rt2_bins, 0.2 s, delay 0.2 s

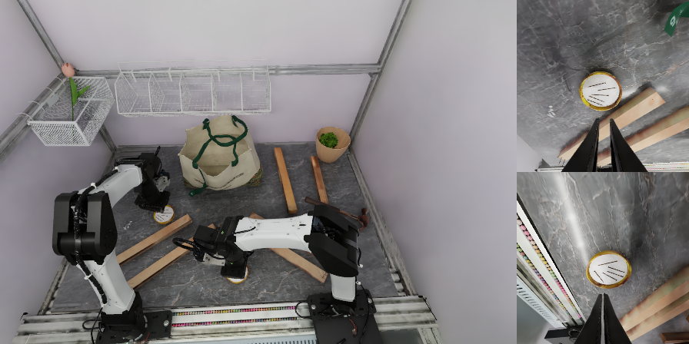R 121 5 71, 0 -2 -100, 97 -23 1, 5. L 356 278 75, 4 1 -100, -23 -97 -2, 12. Camera -135 -24 855, 63 -7 -77, -10 -99 2

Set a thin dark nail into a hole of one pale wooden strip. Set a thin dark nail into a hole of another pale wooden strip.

0 127 128 126 122 129 142 241 125 128 126 132 132 99 221
